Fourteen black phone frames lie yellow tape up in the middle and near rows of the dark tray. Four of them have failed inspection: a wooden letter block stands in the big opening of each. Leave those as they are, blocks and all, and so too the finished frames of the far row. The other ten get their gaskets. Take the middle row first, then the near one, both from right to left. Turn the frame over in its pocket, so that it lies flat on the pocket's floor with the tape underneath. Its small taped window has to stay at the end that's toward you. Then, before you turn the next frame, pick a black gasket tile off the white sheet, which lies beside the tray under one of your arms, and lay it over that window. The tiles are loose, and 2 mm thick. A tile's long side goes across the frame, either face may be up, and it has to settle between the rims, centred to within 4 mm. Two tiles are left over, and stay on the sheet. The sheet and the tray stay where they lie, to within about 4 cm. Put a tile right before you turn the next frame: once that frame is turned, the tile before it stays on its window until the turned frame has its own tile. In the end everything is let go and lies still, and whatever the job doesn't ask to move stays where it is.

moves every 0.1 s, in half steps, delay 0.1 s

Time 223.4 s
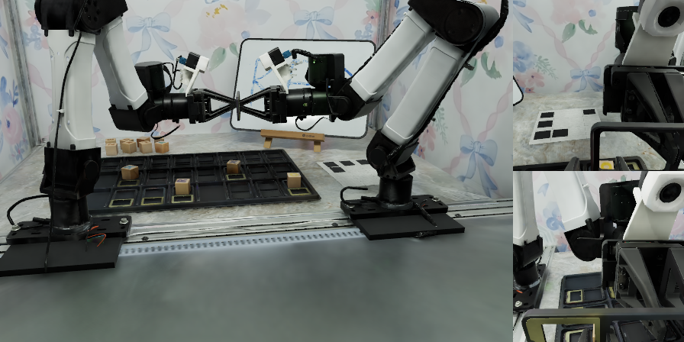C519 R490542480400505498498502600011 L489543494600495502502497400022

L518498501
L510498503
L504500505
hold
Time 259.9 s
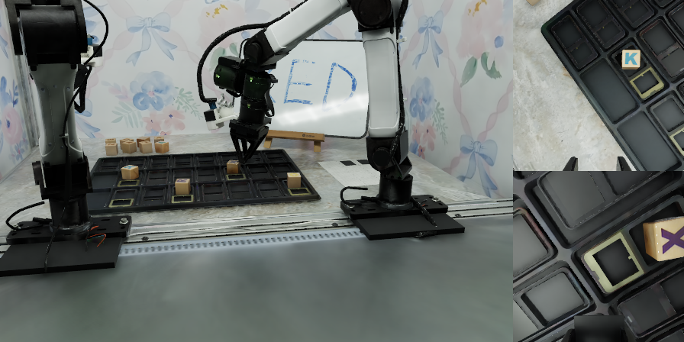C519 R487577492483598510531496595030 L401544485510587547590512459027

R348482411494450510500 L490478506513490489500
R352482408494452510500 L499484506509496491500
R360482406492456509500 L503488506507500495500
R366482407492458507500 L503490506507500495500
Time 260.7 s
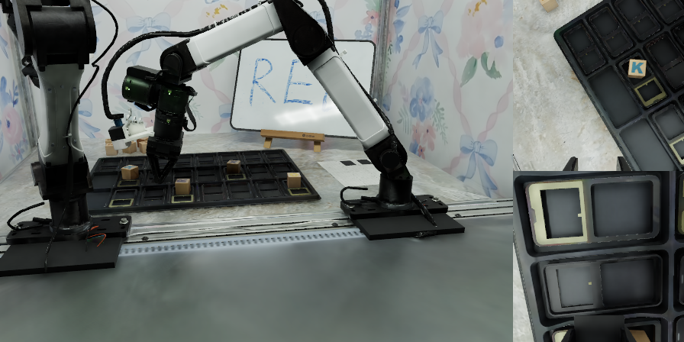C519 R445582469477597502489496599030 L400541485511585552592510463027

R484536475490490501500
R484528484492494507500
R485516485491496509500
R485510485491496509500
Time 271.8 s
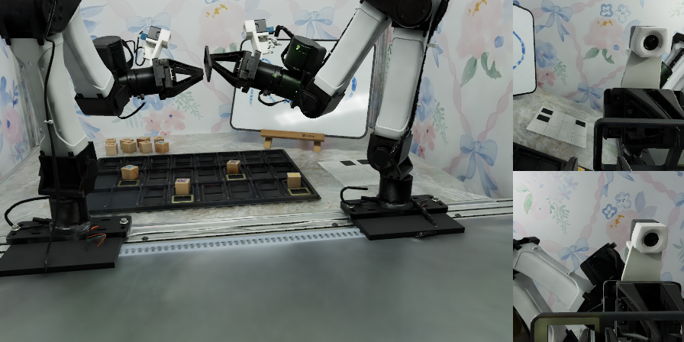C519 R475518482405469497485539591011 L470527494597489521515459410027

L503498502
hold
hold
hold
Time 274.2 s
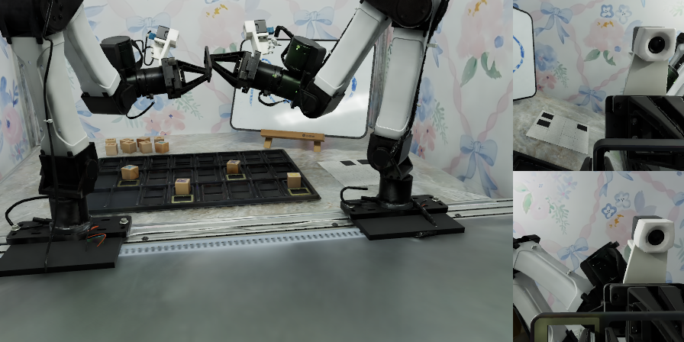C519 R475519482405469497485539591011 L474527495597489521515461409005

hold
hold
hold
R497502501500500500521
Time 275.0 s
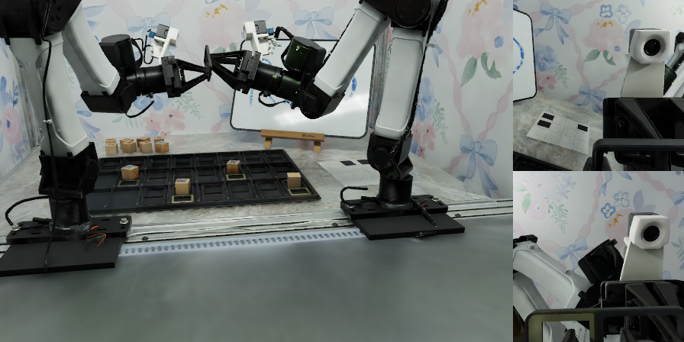C519 R476520484404471499487540591031 L474526495597489521516462409005

R599498523498512495500
R607522534494528483500 L488512498499490502496
R599550544489540471500 L477524496499478506496
R587578553481546460500 L464540491499466513496
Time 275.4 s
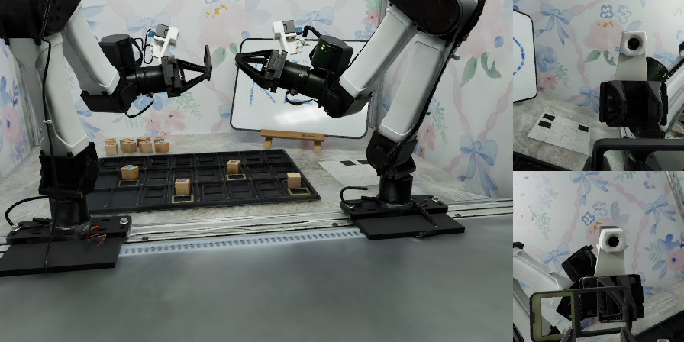C519 R494520490405474514502540591031 L473526494596488524518464409005

R581600568477554451500 L456558493495458520496
R582616575471558445500 L447574500492454530496
R588626577467560440500 L443590503487452539496
R594632578464560437500 L439604503483452548496
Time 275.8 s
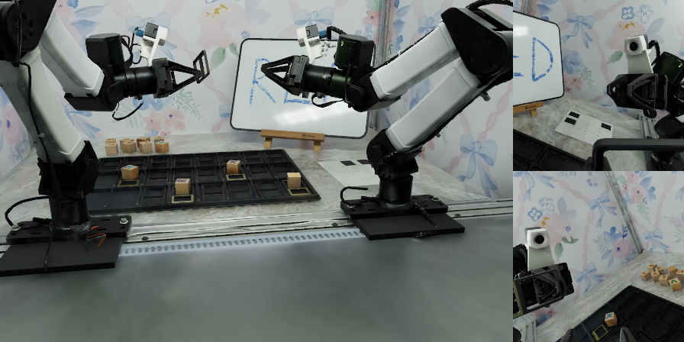C519 R508529500410494543536544582031 L466528492590495543540472413005

R598630575463558436500 L438616500478454556496
R601614570465552435500 L435628498473458565496
R604600567467548436500 L430632493468462574496
R605592566465542435500 L427624491469472581496
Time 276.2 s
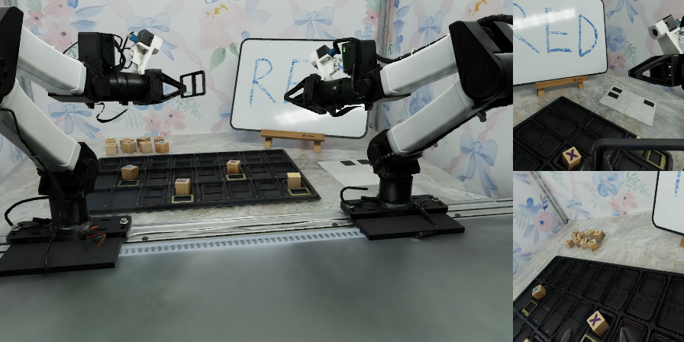C519 R524547512431529566571540557031 L458539491576519562565483426005

R606592564463538436500 L425614486468480585496
R609590563460530436500 L427610480467492587496
R612584562460524436500 L427608471466500586496
R608574560460516441500 L428604469464510585496
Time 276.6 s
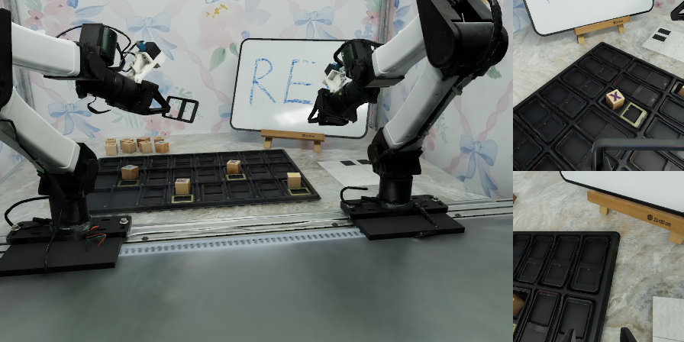C519 R541565523460564565592525531031 L448549491556552564573505432005

R602566559458510444500 L429600467462518584496
R592558553461504451500 L432588466462526580496
R586558548463500456500 L434580466462532577496
R561558530472496468500 L437574465460538572496
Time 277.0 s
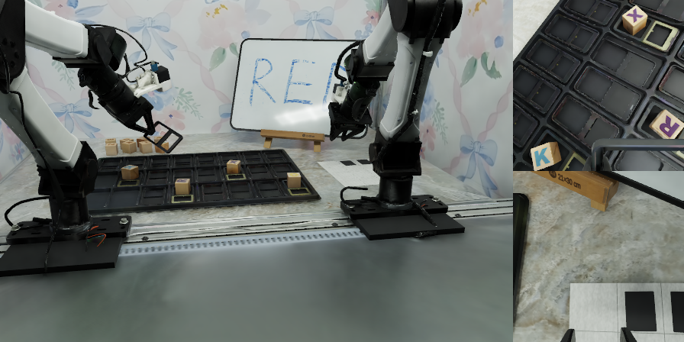C519 R556577533483586549598507521031 L439562488534581548561519424005

R540558518480494478500 L439566466460542567496
R517546507491494488500 L443562466457544561496
R507532508497494494500 L445558463457546556496
R502516513504496497500 L452564464458544547496
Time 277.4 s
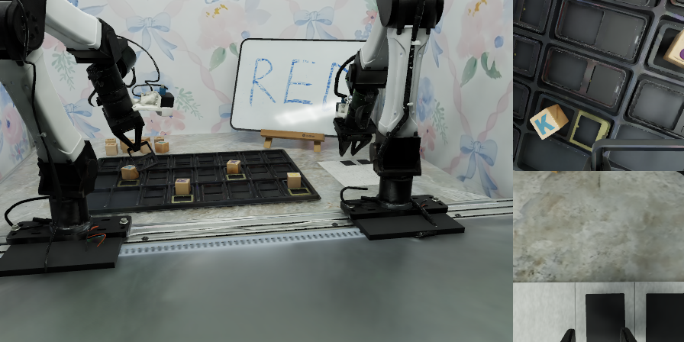C519 R561586534491591539598501522031 L430570486513595527539520410005

R501514510 L456568464460544542496
R500510504 L469576469467534530496
R500506504 L480578475475524520496
L491570479485514510496
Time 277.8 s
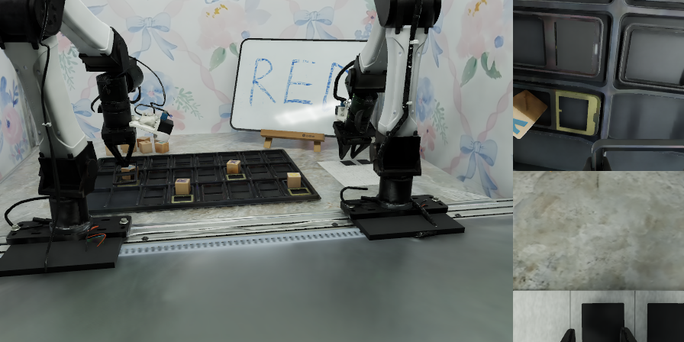C519 R561588535491591540597500522031 L425578485500599513521513403005

L497564477488508505496
L501550482490506501496
L504540484491504500496
L504532481491502500496
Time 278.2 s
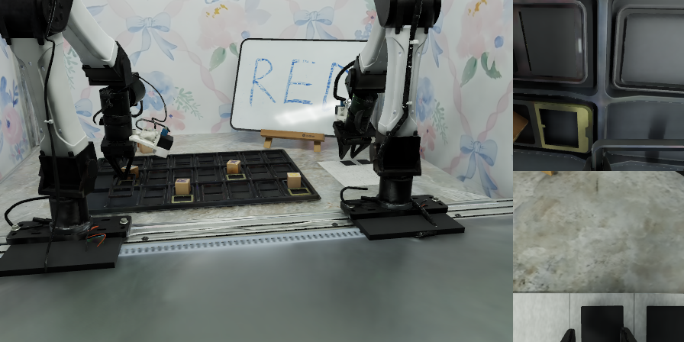C519 R561588536491591541597500523031 L424585485497599511516512402005

L502526476491500500496
L503524474488500500496
L504522472488500500496
L502522471487500499496
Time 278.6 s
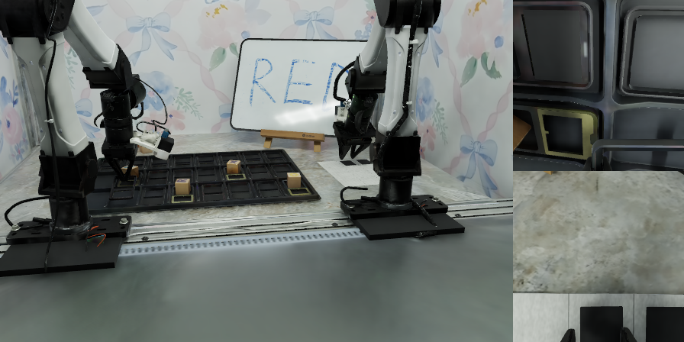C519 R561588536491591541597499523031 L424586485497599513515513402005

L502522471487500499496
L501518473488500498496
L502512480492500498496
L504504489
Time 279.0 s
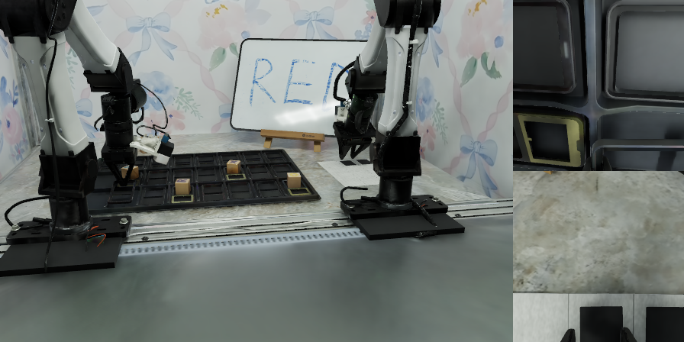C519 R561588536491591541597499523031 L424588483496600509515509402005

L503502495
L504500497
hold
hold
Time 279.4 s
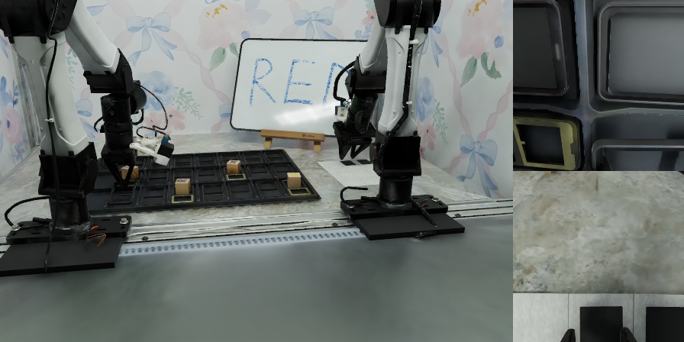C519 R561588536491591541597499523031 L424588483498600508515509402005

hold
L501500498
L502500497
L502500497
L505500496
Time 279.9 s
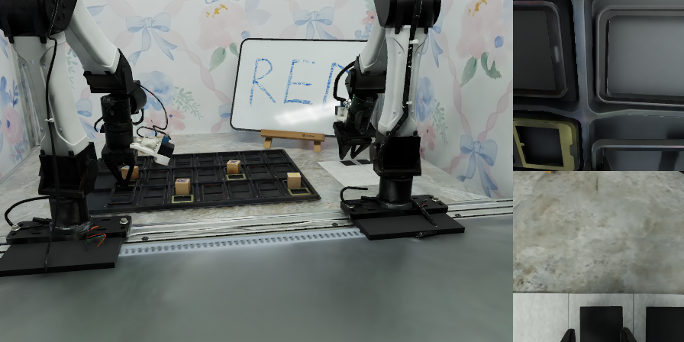C519 R561588536491591541597499523031 L424588482498600508515508401005

L504500497
hold
hold
hold
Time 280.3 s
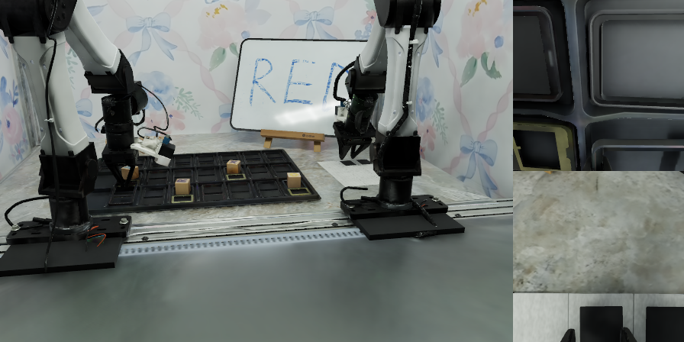C519 R561588536491591541597499523031 L425588482498600508514508401005

R502508501500500500513 L500498500500496500523
R504516500501500498513 L500498500500498500523
R504520500501502498507 L500498500500498500517
R503518504
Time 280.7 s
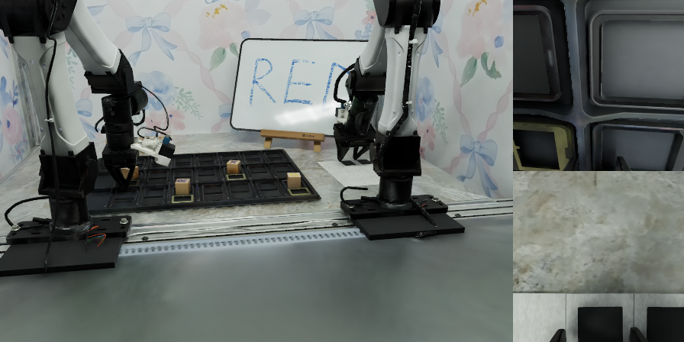C519 R561591535491591540597500523043 L425589482498600507515508401027

R502508508
R501502510
R501502503
hold
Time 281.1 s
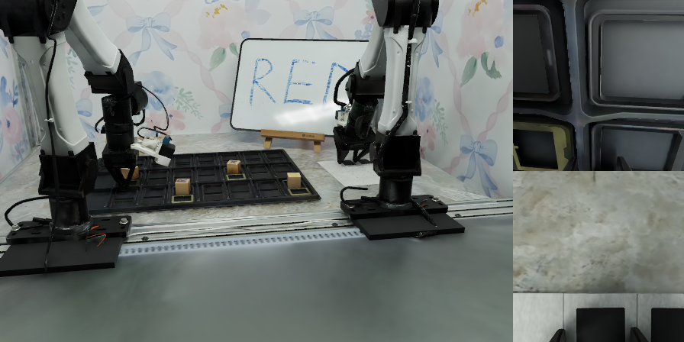C519 R561591536491591541597499523043 L425589482498600507515508401027

hold
hold
hold
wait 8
R500502500498500499480
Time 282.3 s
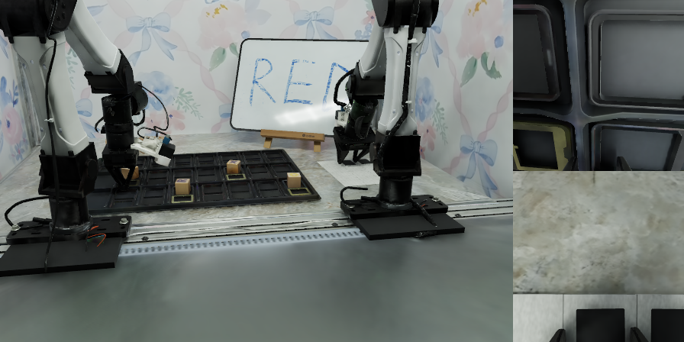C519 R561591536491590542597499523043 L425589482498600507515507401027

R500502500498500499480
R501502498498500499488
R501502498498500499494
R501502498498500499494
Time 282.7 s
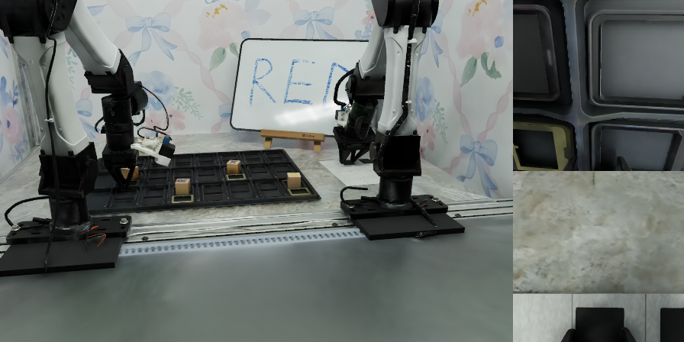C519 R561591536491590542597499523030 L425588482498600507515508401027

R501502498498500499494
R503502499498500499504
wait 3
R501482498 L499480502
R501464498 L499460502
R499420497 L487420502499492497500
R496376500 L475392495496486495500
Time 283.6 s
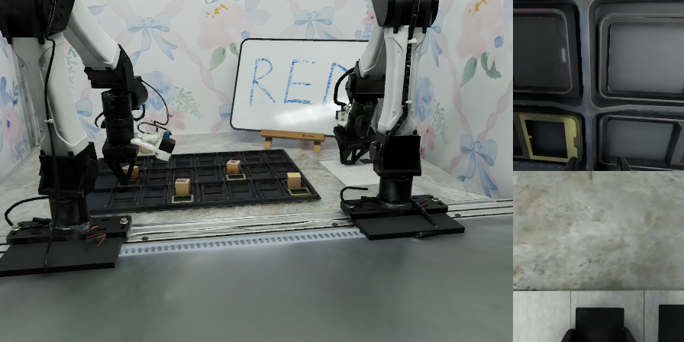C519 R562591535492592539598499522030 L425584483498600509515509402027

R452364487507482504500 L440400489492464486500
R414380466509468505500 L412420481487448479500
R373436429502452505500 L403450473485444473500
R358472414497444505500 L418462475486450472500
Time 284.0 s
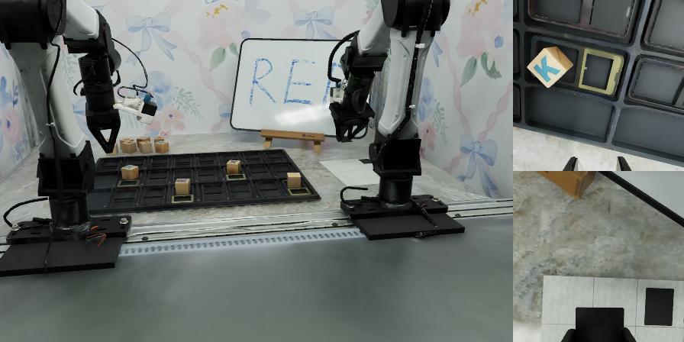C519 R553573532489591540594497533030 L411566486502599512542510410027

R355488415500440504500 L441470483491462472500
R359492417502440505500 L453476490494470474500
R356488422503438506500 L470484492497480477500
R356482426506438510500 L480490495496488482500
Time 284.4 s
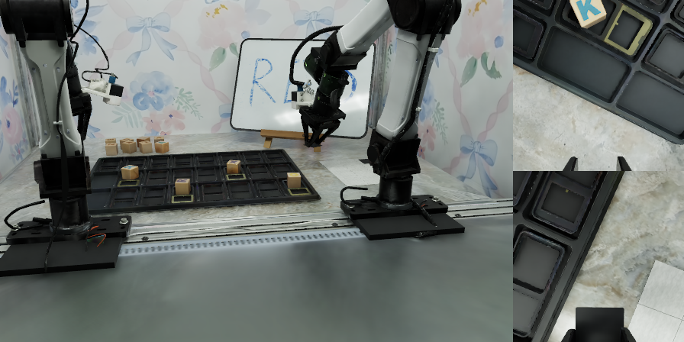C519 R530575517478593531578498563030 L400560485509599513562505422027

R355482428506438510500 L495498497496496486500
R351484430506440510500 L501504498497500489500
R346482435505442512500 L504508497498502492500
R339474440506444515500 L502508497497502494500
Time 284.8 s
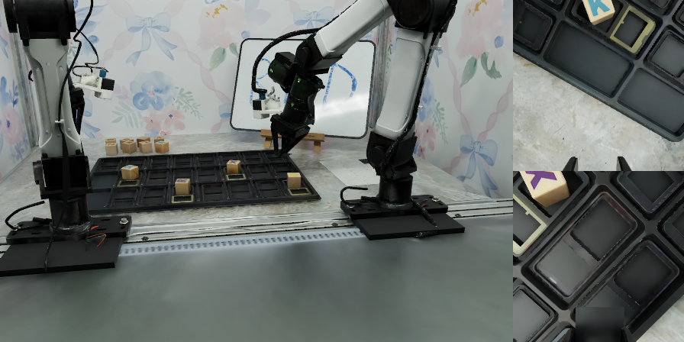C519 R509577503471594520553498585030 L399558484513598513564502423027

R336470441506448517500 L501510498497500494500
R334470437506450517500 L501510498497500494500
R336472433504452518500 L501508498
R337472432502454517500 L501506498
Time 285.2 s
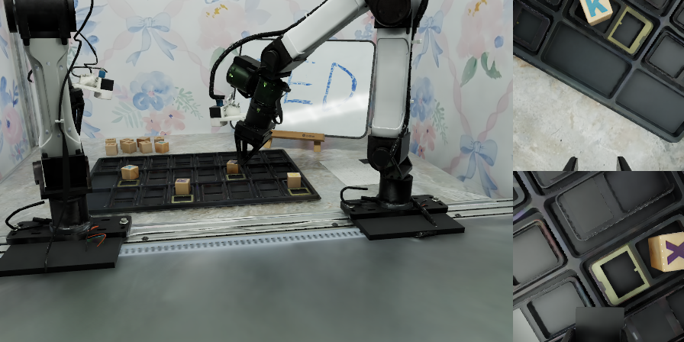C519 R489578493467594513531498595030 L399559484514598513564501423027

R337474432502458517500
R336474424500460516500
R339476419498462515500
R344476418496464511500
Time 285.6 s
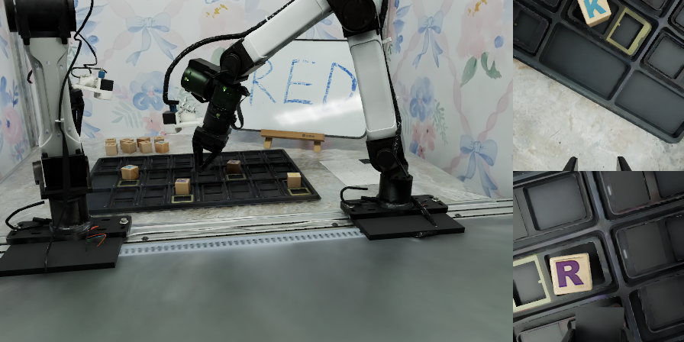C519 R461578481462592506508497600030 L399559484515598513564500423027

R353478418495468509500
R361480420495470509500
R380490424494474506500
R396500428493476505500
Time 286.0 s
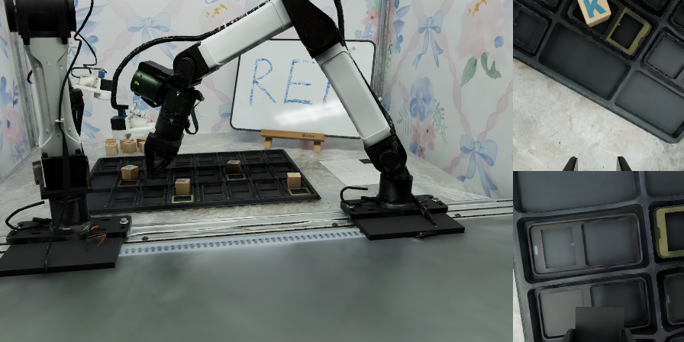C519 R440579471460592501495496600030 L399559484515598513564500423027

R431522448494482503500
R459540463494486503500
R481538476494490503500
R479526484493492508500
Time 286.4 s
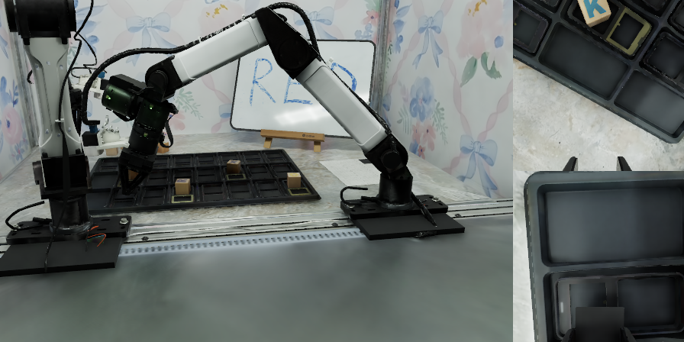C519 R431587465463593499488497599030 L399559484515598513564500423027

R479512484494492510500
R479506484493494512500
R481498485493494512500
R484496484492494509500
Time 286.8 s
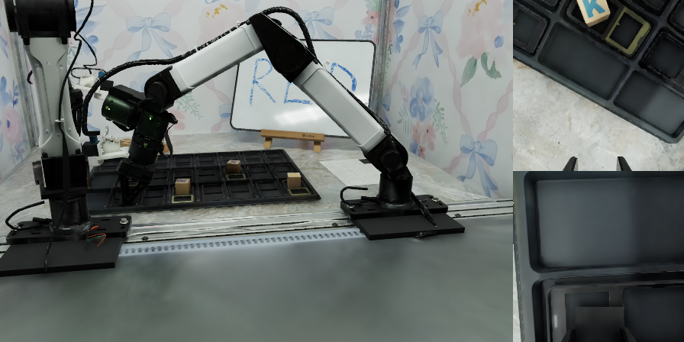C519 R430590465461592499488496599030 L399559484516598512564499423027

R488496484493494508500
R490496485493494505500
R490496485493494505500
R490496485493494505500
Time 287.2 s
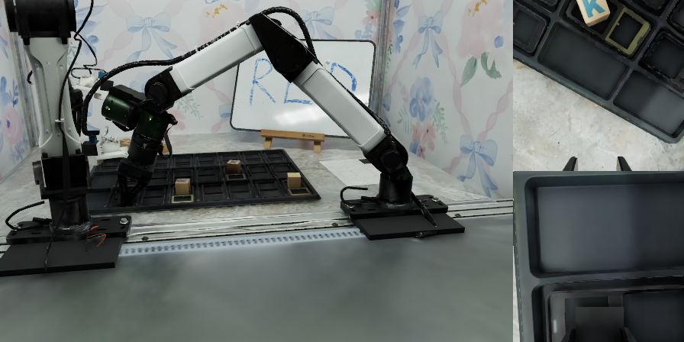C519 R430590465461592498488497599030 L399559484516598512564499423027

R490496485494494506500
R492496489495494504500
R495496493
R496496495
